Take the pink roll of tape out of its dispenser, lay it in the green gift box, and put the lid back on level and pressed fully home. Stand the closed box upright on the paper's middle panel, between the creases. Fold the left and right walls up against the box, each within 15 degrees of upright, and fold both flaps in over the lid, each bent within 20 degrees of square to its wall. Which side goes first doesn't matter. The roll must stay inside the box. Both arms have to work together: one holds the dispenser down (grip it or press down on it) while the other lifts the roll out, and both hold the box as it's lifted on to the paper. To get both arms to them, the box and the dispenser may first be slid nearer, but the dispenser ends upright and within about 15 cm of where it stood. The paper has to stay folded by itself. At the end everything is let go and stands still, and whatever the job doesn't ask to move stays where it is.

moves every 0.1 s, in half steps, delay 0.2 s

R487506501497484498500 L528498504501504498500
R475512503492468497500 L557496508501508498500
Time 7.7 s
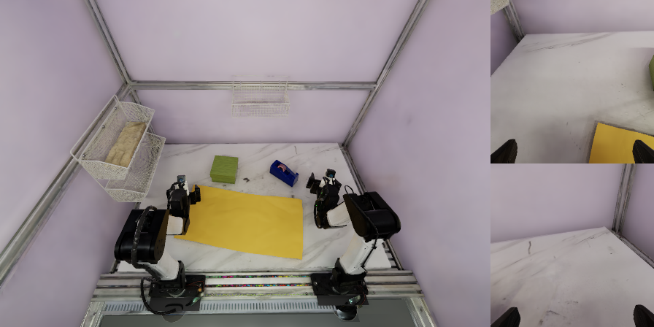C551 R592696391525516596597500475092 L429702379482536592598509515093

R460518503489454495500 L579494511502510497500
R458520502486448496500 L581490515504508498500
R455516499487442494500 L576484518505504496500
R453510498487440494500 L573478524505504496500
R452504500489438495500 L573476524506504494500
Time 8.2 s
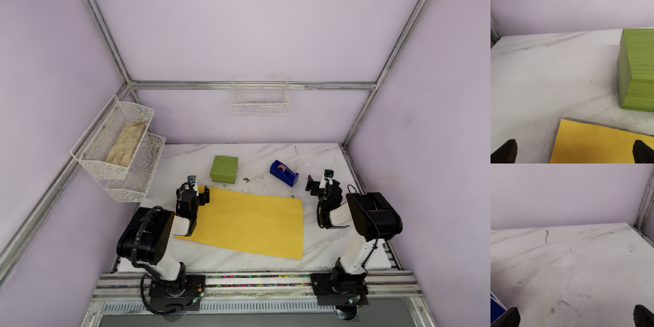C551 R589699392507522597600498494092 L442703380491537593599509506093

R447498504492436495500 L572480521505504496500
R445494507492436495500 L575482520505504496500
R447496504492436495500 L575482520505504496500
R448500500491436496500 L575478520505504496500
R453504496489436495500 L575478520505504496500
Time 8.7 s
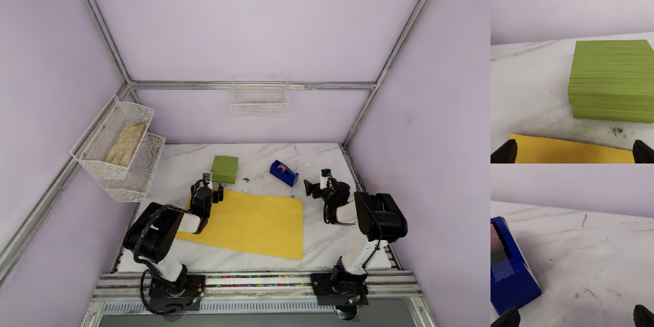C551 R583703392475531592596498527092 L459700382500535594600507498093

R452510493488436497500 L578480520505504496500
R452518490486436496500 L578482520503504495500
R448530485481436497500 L578482520503504495500
R447534482481436497500 L578480520503504495500
R460526481484454499500 L580482521505506496500
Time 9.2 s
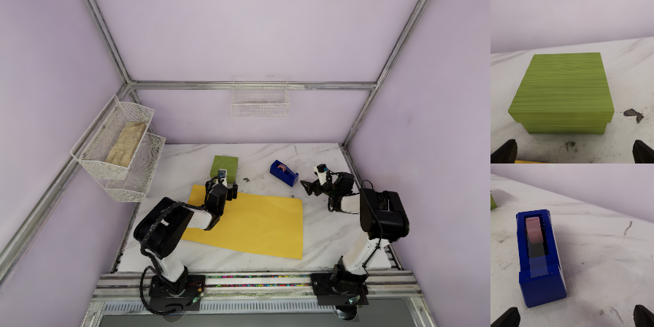C551 R576703394446537576581497559092 L476697385508533594599505490093

R474520478487470501500 L581484519504506498500
R484514477491484503500 L581484519502506497500
R490506486495488504500 L582482517502506497500
R493502493498492503500 L582482517503508495500
R495500497498494503500 L583486516503508495500
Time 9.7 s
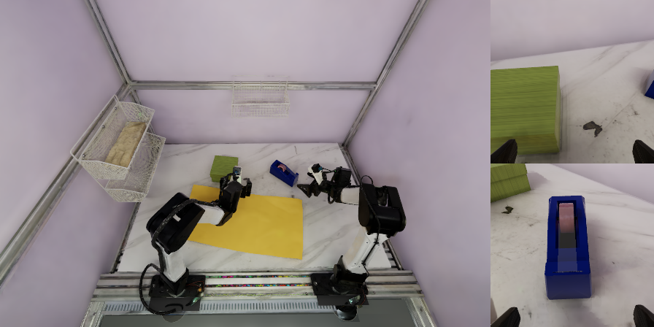C551 R571706392433543560567500574092 L493695388516531594598504482093

L585492517502508497500
L587494516502508497500
L559494512
L552498512502502497500
L547502512502502497500
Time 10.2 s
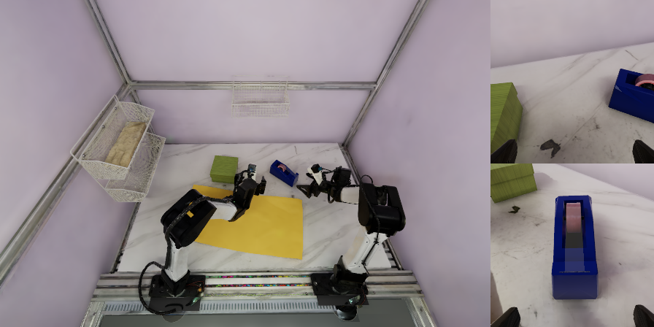C551 R570706391430542558564502576092 L510693390524529593597502474093

L553502513
L541500507
L533498507502500497500
L528498509502500497500
L528500511
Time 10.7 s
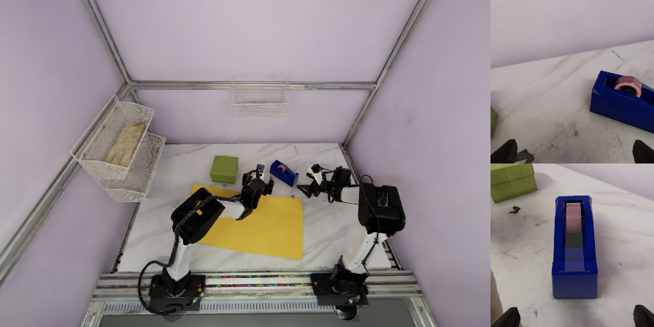C551 R570706391430542558564502577092 L519695391528529592596502471093

L531500508502500497500
L529500507502502497500
L527498506
L526498507
L527496506
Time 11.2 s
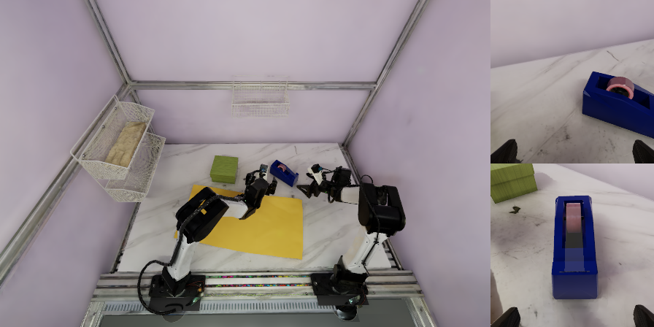C551 R570706391430542558564502577092 L522696392529528591595502469093

L523496505
L517496504
L511496505
L508496505
L508496505
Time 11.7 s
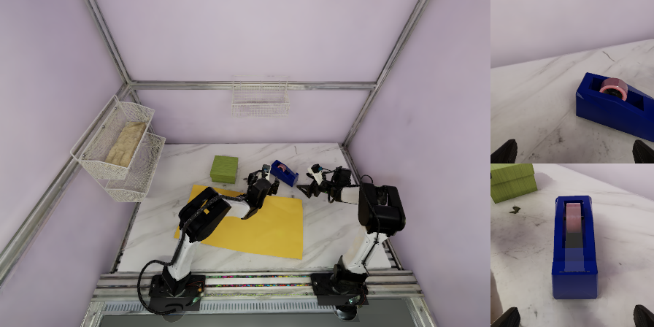C551 R570706391430542558564502577092 L525696392530528591595501468093

L507496504
L503498502
hold
hold
hold
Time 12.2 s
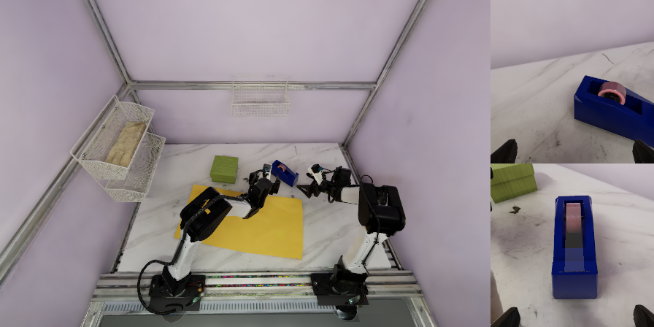C551 R570706391430542558564502577092 L526696393530527592595501469093

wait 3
R486508510
R475514520
R468518524
R463514524
R469506523
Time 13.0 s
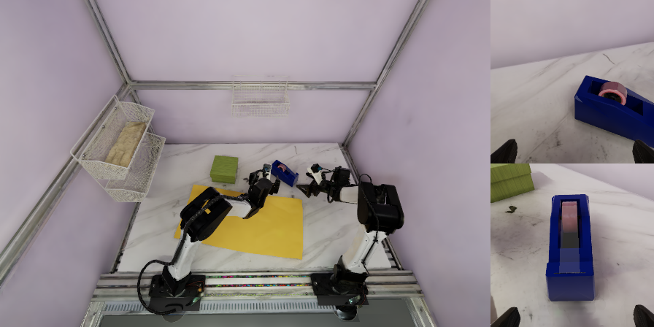C551 R569708393431542558565502576092 L526696393529527592595501469093

R477502521
R483500515
R483502511
R482502510
R480504513
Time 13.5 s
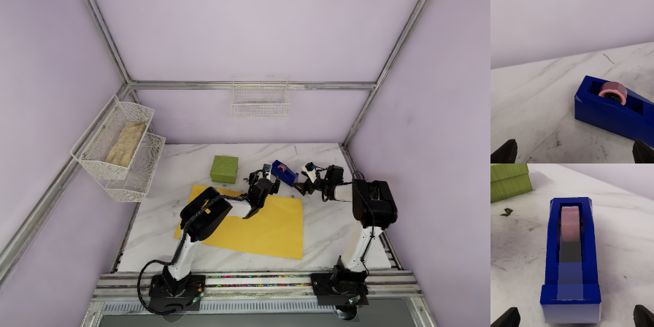C551 R565710396431542558565501576092 L526696393529527592595501469093

R480504513
R482504510
R487502506
R489500502
R492500502
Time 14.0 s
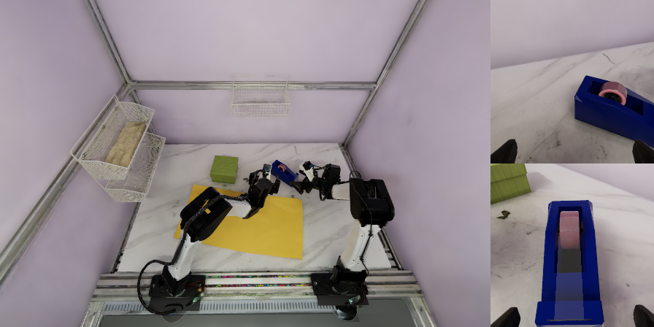C551 R563710398431542558565501576092 L526696393529527592595501469093

R490500501
R490500501
R490500501
R493500500
hold
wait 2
